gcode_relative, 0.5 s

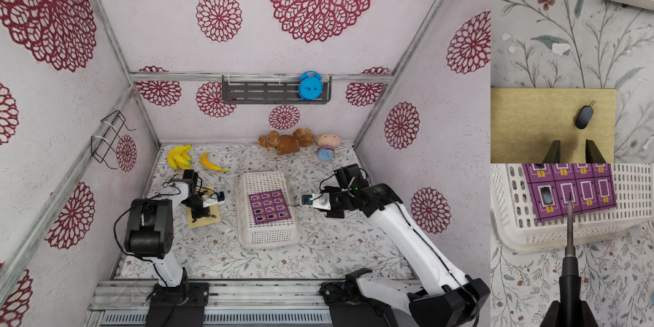R 246 -187 209, 37 33 -87, 93 -4 38, 15. L 305 239 33, 7 -34 -94, -96 -26 3, 21. Camera -126 81 886, 64 -1 -77, -1 -100 1

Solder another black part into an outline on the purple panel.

T1 G91 G1 X0.0 Y0.0 Z0.0 A0.0 B0.0 C0.0 S0.0
T2 G91 G1 X1.6 Y1.6 Z0.0 A-1.0 B-0.1 C-16.7 S21.4
